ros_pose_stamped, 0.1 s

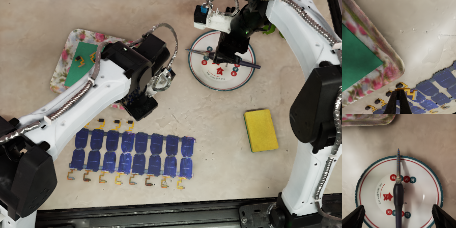R 452 -211 95, 10 32 -94, 93 -36 -2, 92. L 309 26 56, -3 3 -100, -83 -55 1, 7. Camera 92 -29 750, 27 -4 -96, -11 -99 2
right_pose: {position: {x: 0.4522, y: -0.2115, z: 0.0954}, orientation: {x: -0.813, y: -0.557, z: -0.134, w: 0.105}}
right_gripper: {position: 0.0922}
left_pose: {position: {x: 0.3092, y: 0.0263, z: 0.0561}, orientation: {x: -0.881, y: 0.473, z: 0.021, w: 0.003}}
left_gripper: {position: 0.0072}

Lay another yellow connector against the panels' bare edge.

right_pose: {position: {x: 0.4523, y: -0.2113, z: 0.0955}, orientation: {x: -0.813, y: -0.557, z: -0.134, w: 0.105}}
left_pose: {position: {x: 0.2958, y: 0.0143, z: 0.0631}, orientation: {x: -0.812, y: 0.583, z: 0.009, w: 0.001}}
left_gripper: {position: 0.0000}
